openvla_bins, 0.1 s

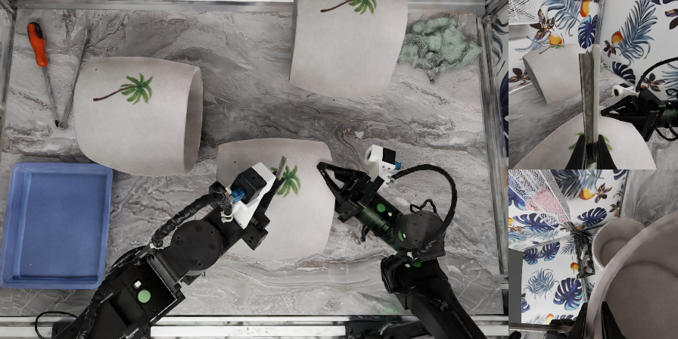R 119 2 708, -77 -63 12, -15 36 92, 12. L 30 20 615, 70 -58 41, 70 68 -22, 11. Camera 902, 2 -17 -98

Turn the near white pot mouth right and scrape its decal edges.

130 127 129 128 129 131 141 119 129 127 123 121 129 0
